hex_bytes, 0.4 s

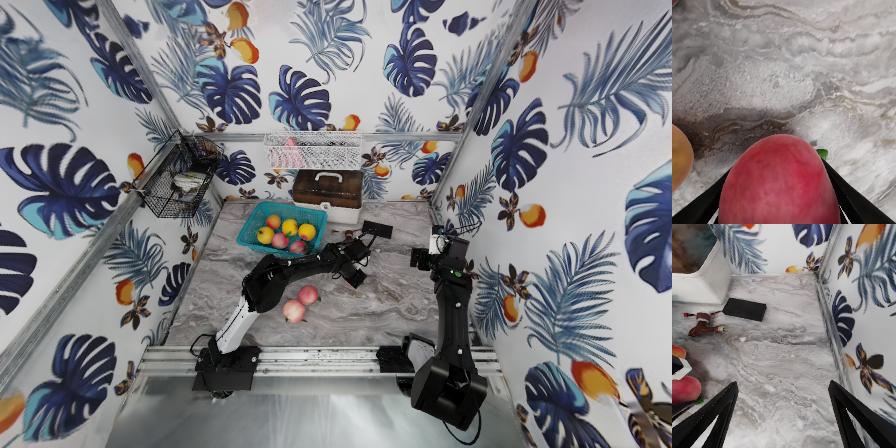R 317 689 424, 5 66 75, 100 1 -8, 93. L 68 867 422, 26 95 18, 70 -6 -72, 72. Camera 895, 0 78 63, 100 0 0

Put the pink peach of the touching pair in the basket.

8008008008008008000008BE6EF3D98D8929637A86
